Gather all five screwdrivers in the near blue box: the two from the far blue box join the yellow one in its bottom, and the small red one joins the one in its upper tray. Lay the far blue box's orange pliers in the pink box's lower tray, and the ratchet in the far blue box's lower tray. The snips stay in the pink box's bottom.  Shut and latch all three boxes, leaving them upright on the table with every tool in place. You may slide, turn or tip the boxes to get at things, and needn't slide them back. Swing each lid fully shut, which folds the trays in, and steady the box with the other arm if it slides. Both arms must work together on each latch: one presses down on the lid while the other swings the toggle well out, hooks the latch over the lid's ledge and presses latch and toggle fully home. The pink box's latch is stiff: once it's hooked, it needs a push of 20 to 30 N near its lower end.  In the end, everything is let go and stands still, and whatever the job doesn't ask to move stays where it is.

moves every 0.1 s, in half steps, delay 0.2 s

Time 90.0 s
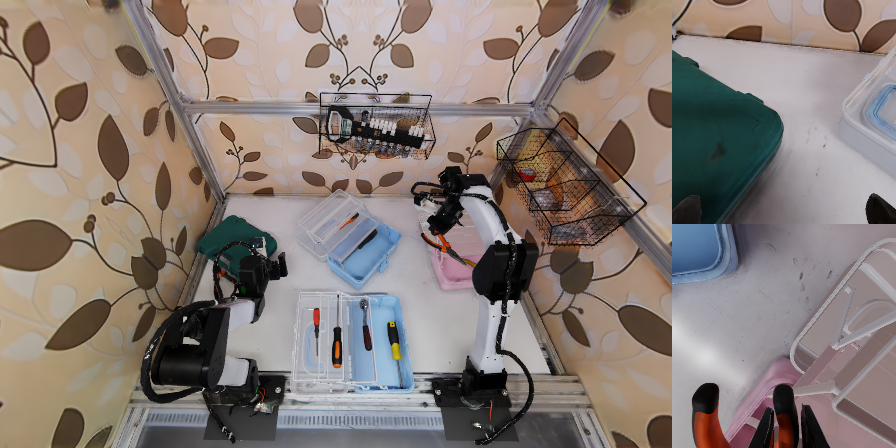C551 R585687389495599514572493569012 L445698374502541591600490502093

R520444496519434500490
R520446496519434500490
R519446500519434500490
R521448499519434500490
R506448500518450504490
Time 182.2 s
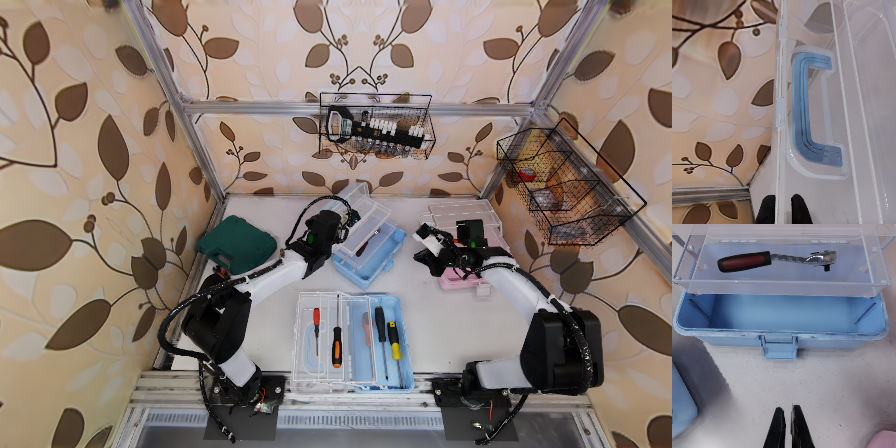C551 R563687364441568544561502579000 L493668390500536593543584467007

L534496457529496549494
L534500457529496549494
L535504459529496549494
L532506462526496546494
L518506473518496536494
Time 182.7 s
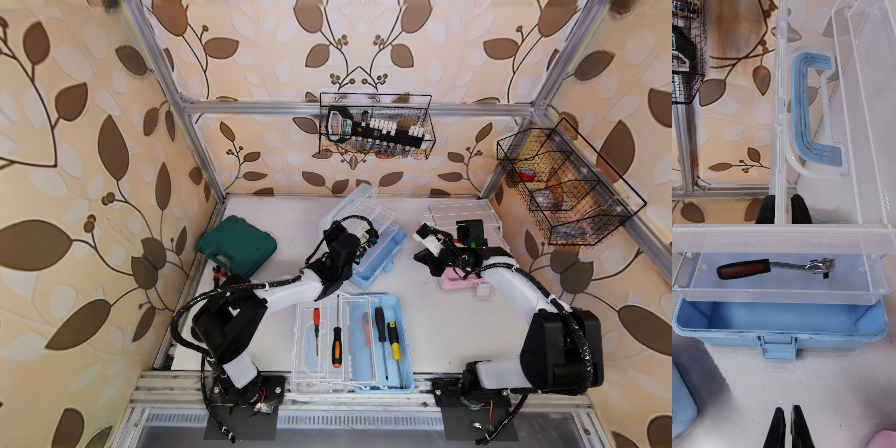C551 R563687364441568544561502579000 L503666381493515599520597486007

L512508479515496533494
L510508480513498532494
L512510479512498530494
L506508485508498525494
L502506487506498523494
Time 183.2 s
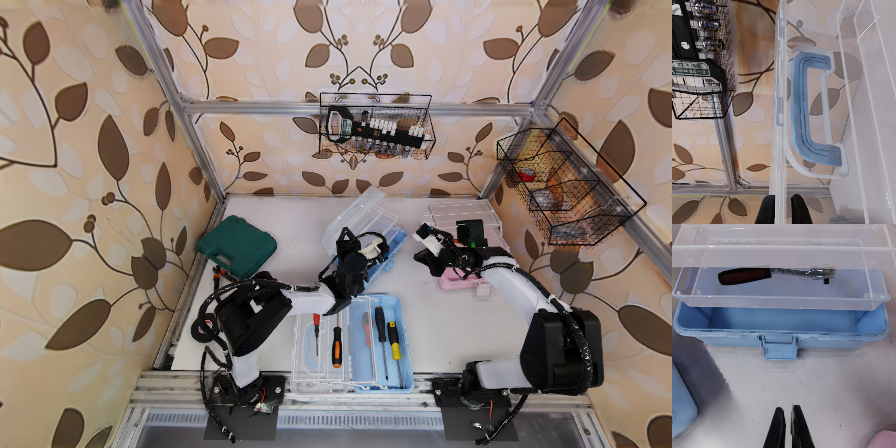C551 R563687364441568544561502579000 L509667376492500600503600500007

L503508489505498522494
L504508486505496522494
L504508486506496523494
L504508486506496523494
L501506489504498520494
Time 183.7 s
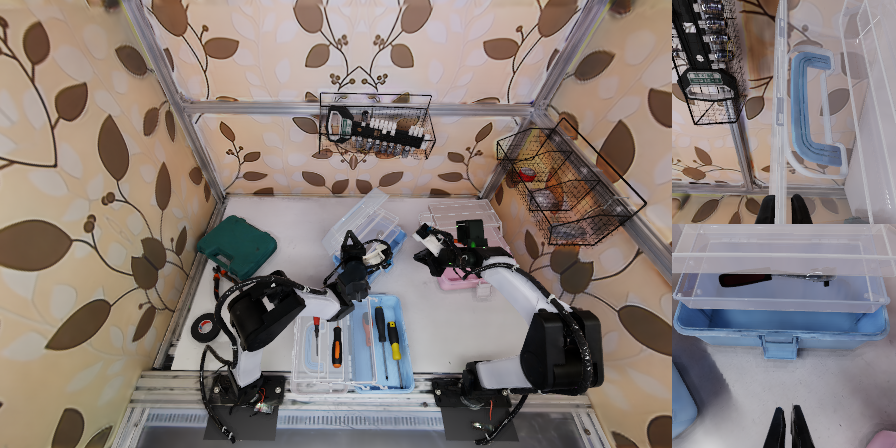C551 R563687364441568544561502579000 L512668374492494599496600506007

L497504492501498516494
L494502494499498515494
L492502496498498513494
L492502496498498513494
L492502496497498511494
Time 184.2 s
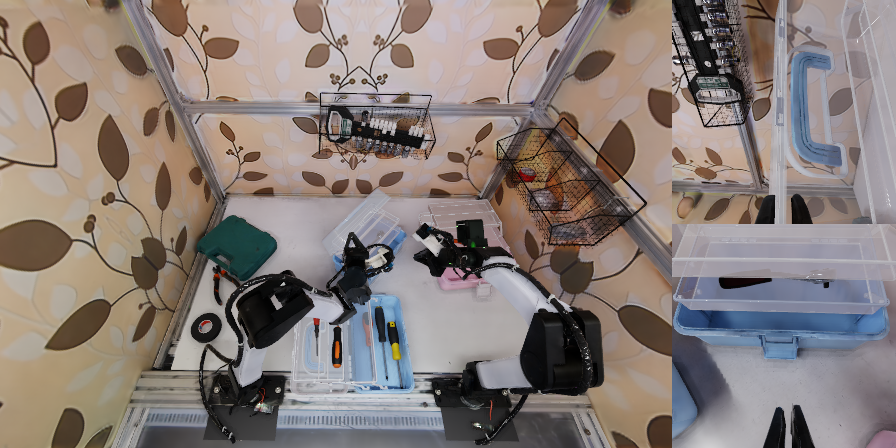C551 R563687364442568544561502579000 L513669373492490599492599509007

L493502498497498511494
L495502497497498509494
L495502497497498509494
L496502499498498507494
L496502499497498505494
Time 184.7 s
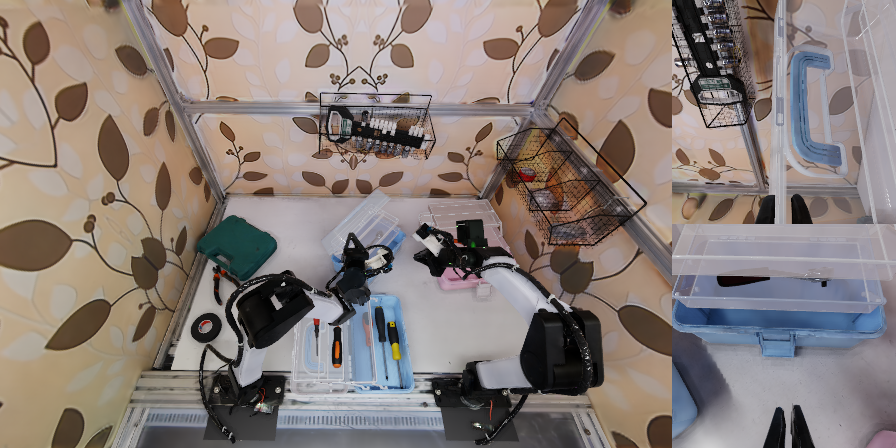C551 R563687364442568544561502579000 L513669373493489599489599510007

L496504499
L496504499
L498504501
L498504501
L498504501
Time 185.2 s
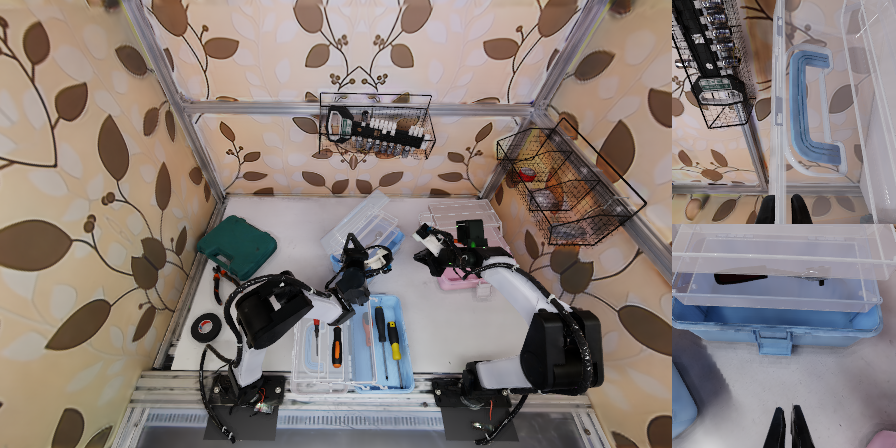C551 R563687364442568544561502579000 L513669372493490599488599509007

hold
R489480523509502510500
R479462545516504518500
R475452557520504523500
R468438568525504530500
R462424576528502533500
R461418574530502532500
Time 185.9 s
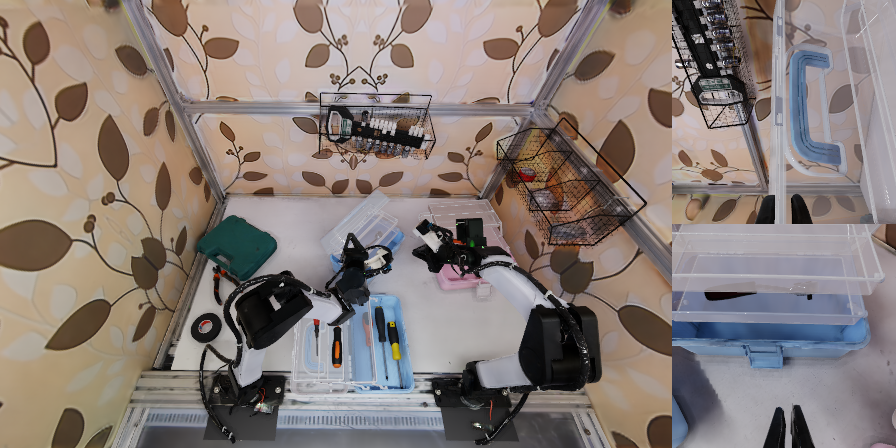C551 R562686369440563548564502577000 L513669372493490599487599509007

R452418579534500533500
R440422581535500537500
R449434563531498530500
R442450561530498528500
R437460563532498527500
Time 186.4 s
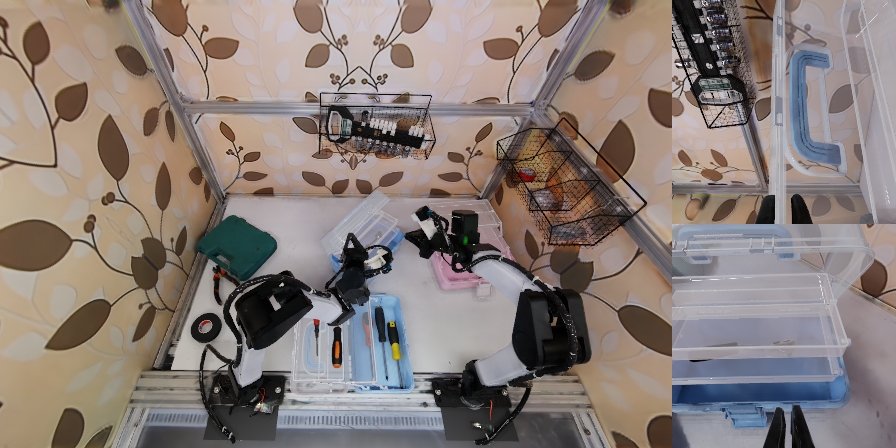C551 R556680382433547557566504575000 L513669372493490599488599509007

R445470550527498523500
R443482550527498523500
R442480555529502524500
R450480546526502521500
R468476530520502515500 L501500502500500500528
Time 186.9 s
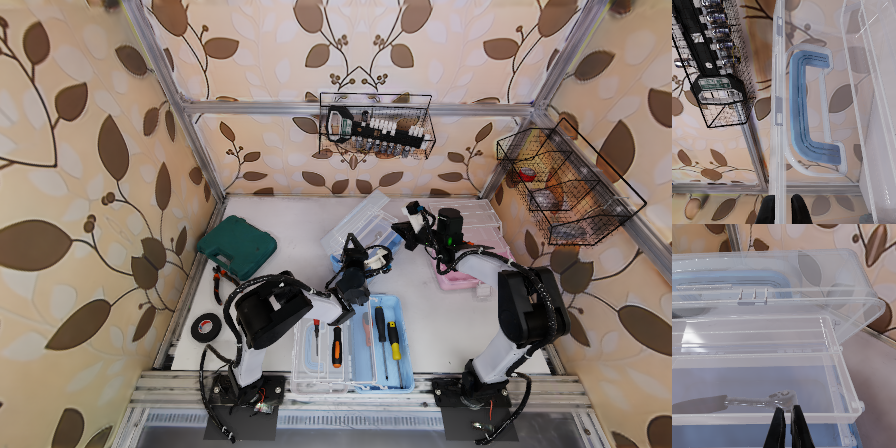C551 R546680391427531561565504576000 L512669372492490599488599509007

R487458519520504510500 L501498502500500500528
R494458515517502507500 L506492500503504495519
R495468510512502504500 L513476500510508484500
R494474508509502503500 L516474480510510478500
R496476508509502503500 L518472458506510475500
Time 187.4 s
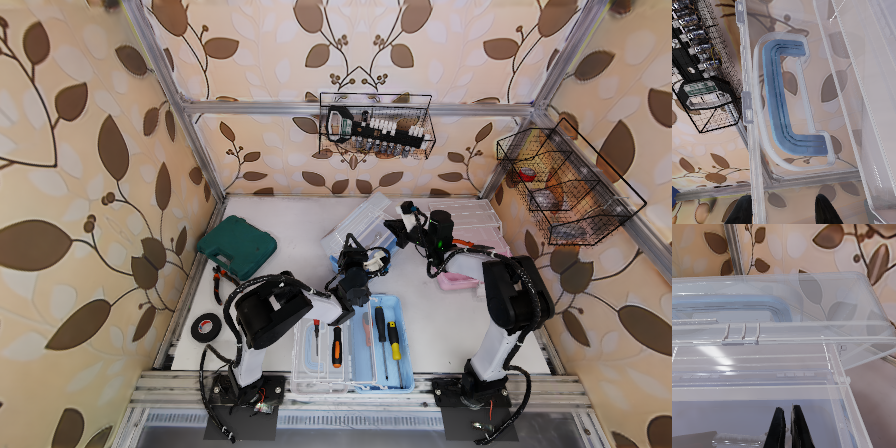C551 R542681395425523563565503576000 L511673372488495599476597502034

R496478506508500504500 L517472442506510473500
R495484504505500503500 L517470437505508471500
R494488502 L515466451508508468500
R496492501 L515466461510508465500
R499494503 L513466468511508465500
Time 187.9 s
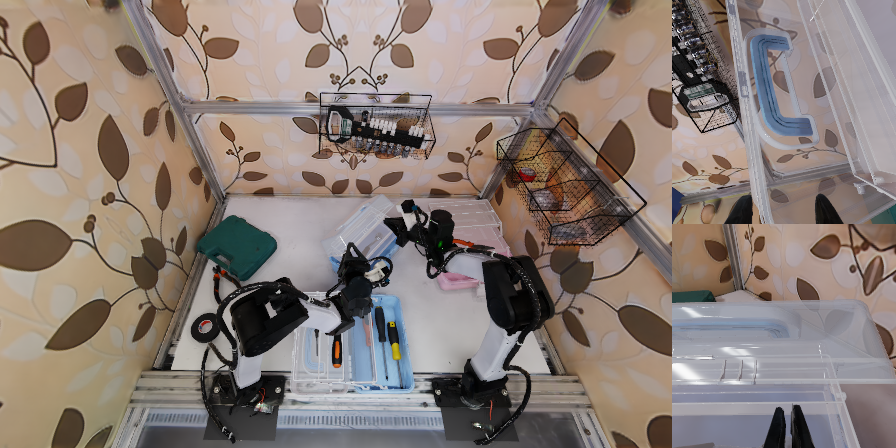C551 R542679396425520564565502576000 L511674364488498599472596498034

R501496502 L514464472513508464500
L515462476513510464500
L518460477515510461500
L520458477515512463500
L522458478515514463500
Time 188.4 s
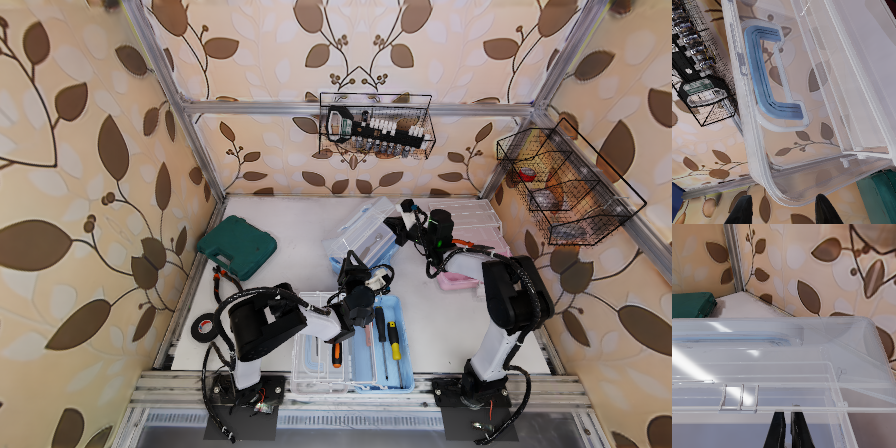C551 R541678396425519564565502576000 L511676359486499599471595496034

L521458480515514463500
L519458487513514464500
L520458491513514464500
L521458493513514464500
L522460495513514464500
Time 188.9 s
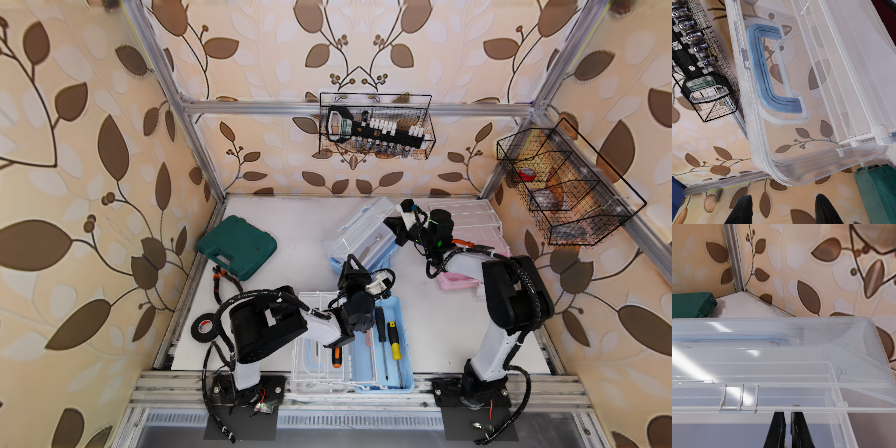C551 R541678396425519564565502576000 L511676356486499599471596497034

L522462495513514464500
L522462495513514464500
L520464496512514467500
L516468499511512471500
L513476500508508479500
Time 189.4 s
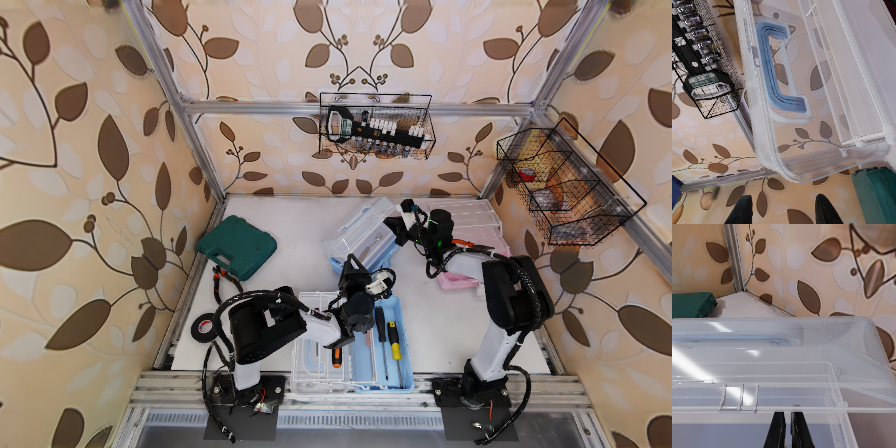C551 R541678396425519564565502576000 L511674355487498599476597499034

L506484500506504485500
L504490501502502493500
L503494501
hold
hold
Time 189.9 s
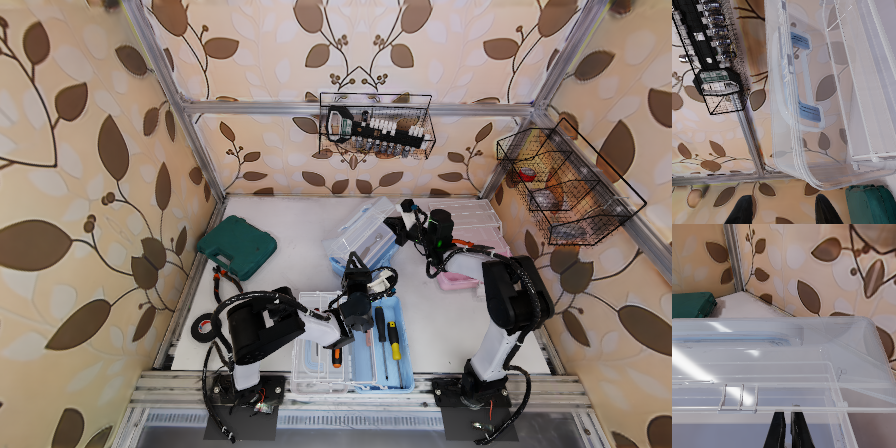C551 R541678396425519564565502576000 L513671355491495599487599504034

hold
hold
hold
R513514489 L499486477491500490500
R529528478 L496472455480500477500
R537544465499500498500 L494462443474498466500
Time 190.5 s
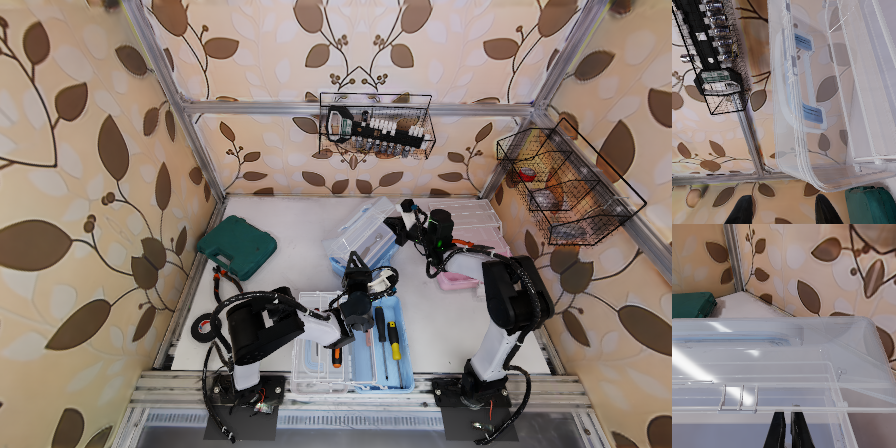C551 R541678396425519564565502576000 L513670355491496600488599503034

R544554456497498497500 L488474445469496464500
R536552455497496492500 L482518470463492472500
R526548458499494490500 L477552489458494480500
R517550463497492486500 L475562508455494479500
R515556463492492484500 L475560521457496472500
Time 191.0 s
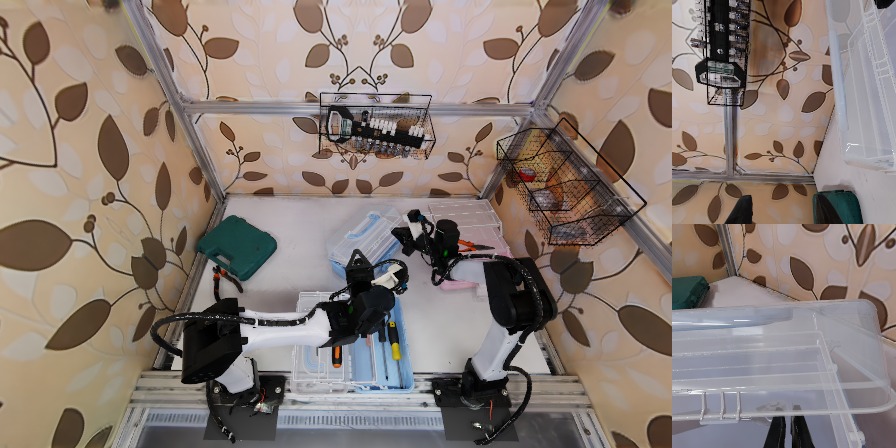C551 R549688392428524565568505573000 L516658347496510599515598491034

R513560464490492482500 L473556534460496469500
R515566461486492484500 L478554537461498466500
R519568456480494484500 L489542537463500464500
R524572450475496483500 L497530537464500461500
R529560442472496484514 L502526537465500459517
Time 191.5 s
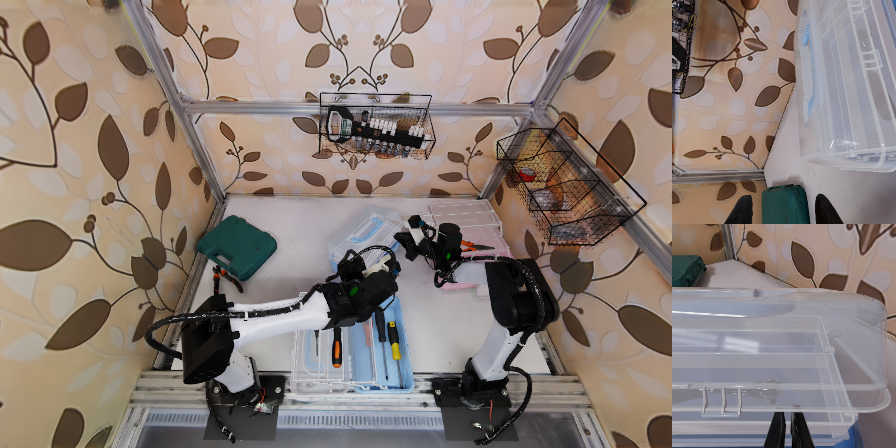C551 R551692390429528564566497575000 L513665352499534594534588468034

R530534437476496485507 L502528537465502459517
R529504421480496485530 L503532535467502463521
R525498403480496484524 L504530530468502466512
R519514399476494485515 L508524525474502473506
R520526396471496482530 L508526525474502473513
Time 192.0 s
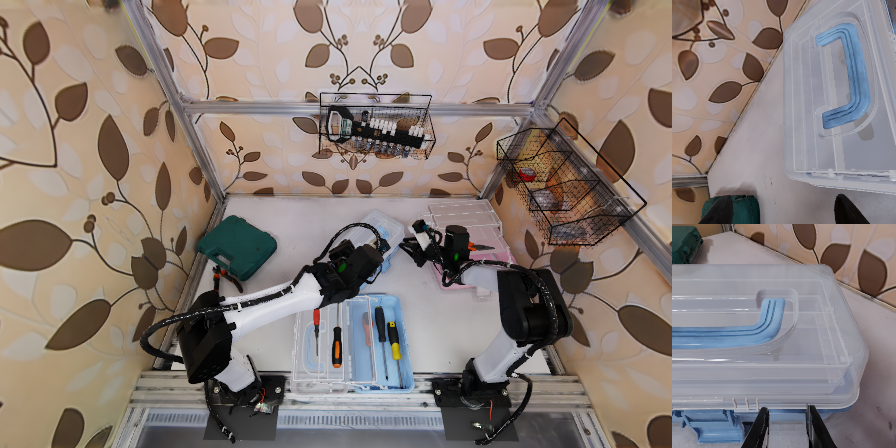C551 R557693383432540562567498574025 L512669360509552585556568452059

R526534393468498481530 L507532527472502473513
R524536395468498481515 L505534528475502477507
R516538421474496485500 L507538534472502473513
R510546446476496491500 L508542535469504470513
R504552461479496494500 L508540544465502465512
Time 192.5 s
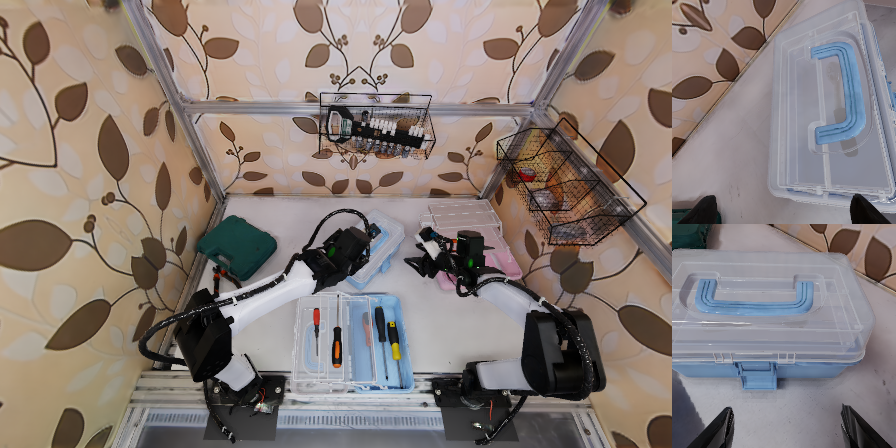C551 R561687368436550559566496575062 L512669364521560577567548444078

R503544470482498497500 L510538543465502463506
R502538474487498498500 L514536542464504461500
R500536475487498498500 L514540537464506461500
R499530479489498499500 L514538535467506463500
R500518487494498500500 L514536531470504466500
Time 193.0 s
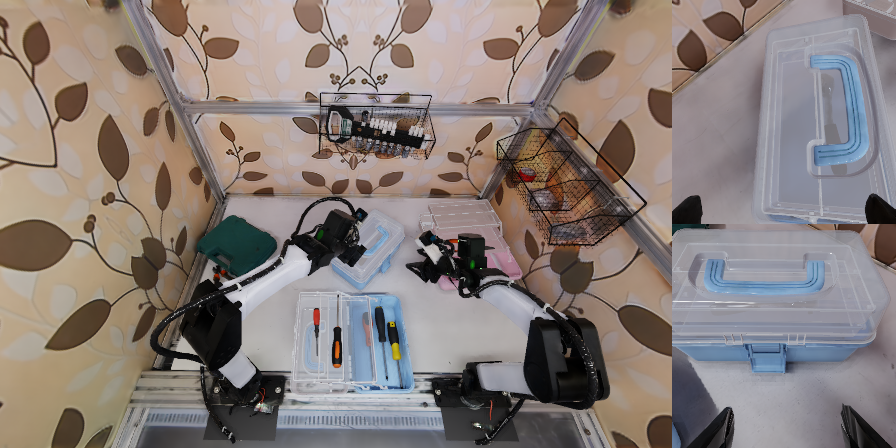C551 R562691365437555555566499575062 L511673373535567565576520438092

R500508494 L516528528475504470500
L516520522484504478500
L513516521487504481500
L509516522488504483500
L508518529488502483500
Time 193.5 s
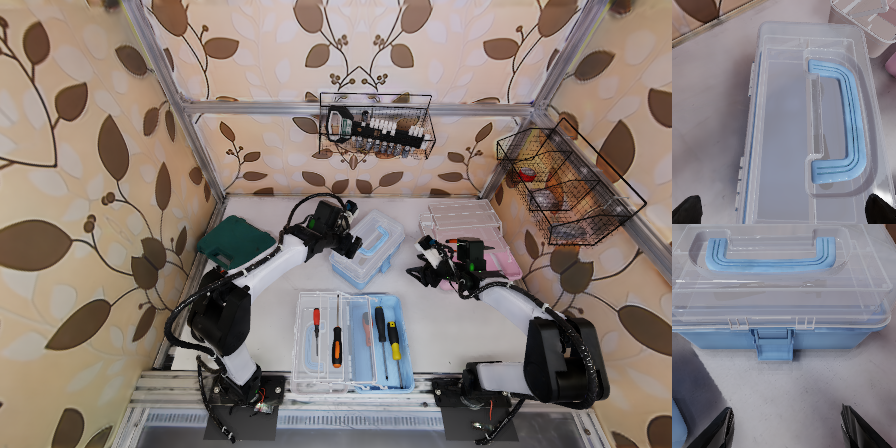C551 R562694363438557553566501576062 L511677377547570554577496437092

L504522532486500484500
L504524530486502484500
L506520523492502488500
L504518518496502493500
L506514513
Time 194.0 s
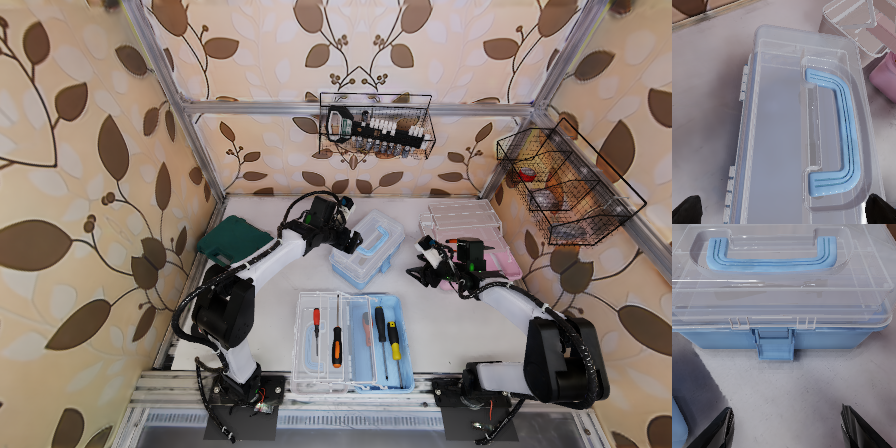C551 R562694362437557553565501576062 L512678380556568547576482438092

L503516514
L501516515
L501516515
L500514513
L499510511
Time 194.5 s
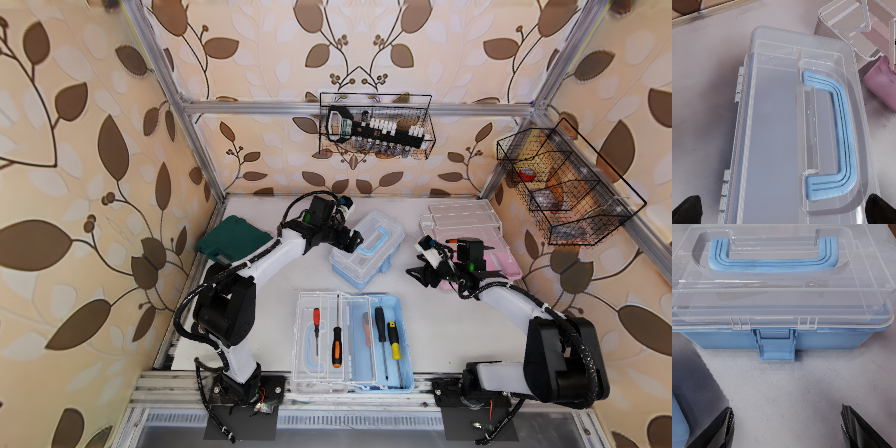C551 R562694362437557553565502576062 L513678380558567546575479437092

L500502506
hold
hold
hold
hold
